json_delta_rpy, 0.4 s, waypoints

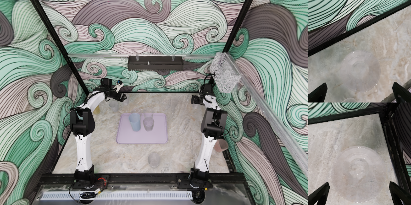R 551 -435 94, 56 -10 -82, -18 -98 0, 96. L 588 203 130, 58 -33 -75, -50 -87 0, 96. Camera -130 -64 879, 65 0 -76, 0 -100 0

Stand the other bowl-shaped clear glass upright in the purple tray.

{"right": {"position": {"x": 25.5, "y": -4.6, "z": -15.9}, "rotation": {"roll": -0.1, "pitch": 0.3, "yaw": 0.0}, "grip": 1.00}, "left": {"rotation": {"roll": 0.1, "pitch": 0.0, "yaw": 0.0}, "grip": 1.00}}
